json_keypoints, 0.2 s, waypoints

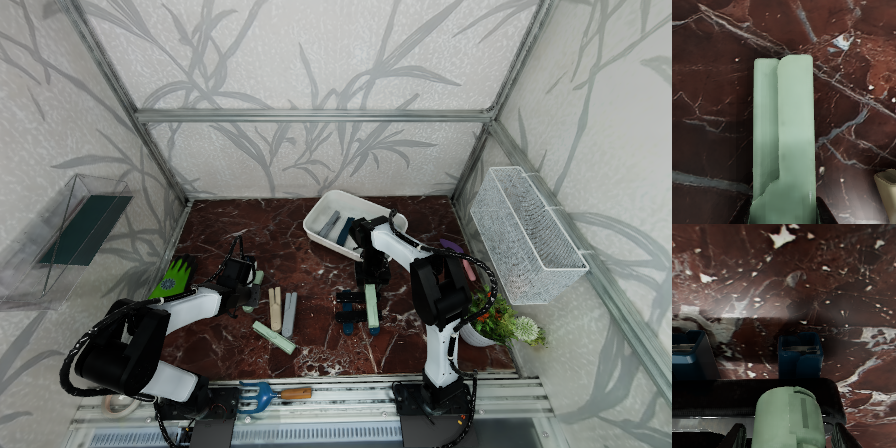R 293 -161 74, -21 -1 -98, 0 -100 1, 44. L 307 221 23, 47 -6 -88, -13 -99 0, 30. Camera -108 -38 891, 63 -2 -78, -2 -100 1
{"right": {"points": [318.3, -160.1, 191.6, 293.1, -129.2, 73.9, 293.1, -193.1, 74.5]}, "left": {"points": [250.5, 227.8, 128.2, 304.0, 195.5, 22.7, 310.3, 245.6, 22.6]}}

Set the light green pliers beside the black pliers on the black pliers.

{"right": {"points": [318.2, -160.1, 196.7, 292.9, -129.4, 79.1, 292.9, -193.1, 79.7]}, "left": {"points": [250.4, 227.7, 133.8, 305.6, 211.1, 28.1, 308.1, 231.0, 28.2]}}
